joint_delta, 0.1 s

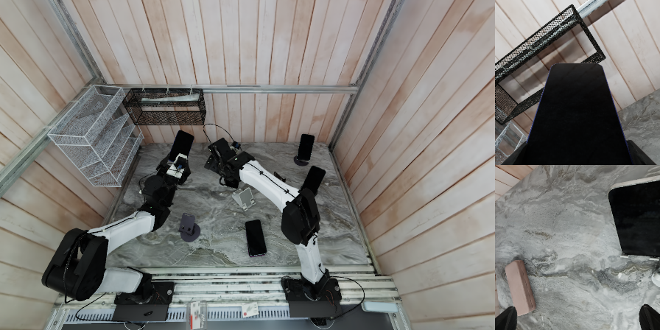R joints 43 117 111 -44 10 60, 419 42 206, 57 31 -76, -21 -84 -50, 93. L joints -18 80 36 48 -14 35, 420 206 268, 99 -8 6, -3 -83 -56, 71. Camera -128 -63 888, 64 -1 -77, -2 -100 0

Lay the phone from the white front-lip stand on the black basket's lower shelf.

R557566540432773506501 L620495594329621311459
